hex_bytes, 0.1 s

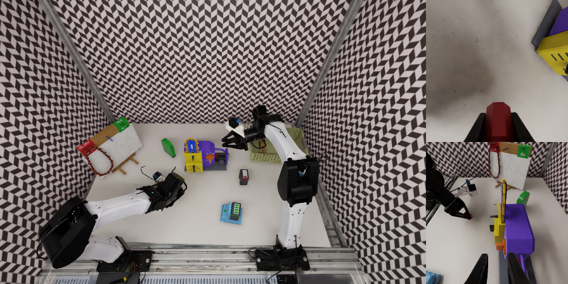R 49 638 515, -91 41 -2, -2 0 100, 23. L -170 829 378, 11 84 54, 75 -43 51, 26. Camera 878, 0 78 63, 100 0 0

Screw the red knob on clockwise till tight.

800800800800800800BEE83A92C7FB6A19B77F8D85
